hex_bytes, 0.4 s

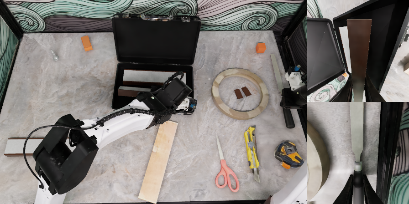R 492 822 404, 1 98 21, 100 -1 -2, 20. L 23 759 404, -1 74 67, -9 67 -74, 22. Camera 840, 0 89 45, 100 0 0

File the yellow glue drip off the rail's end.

7E78018007FF7E5804FFF80283583F81280C80DFFF
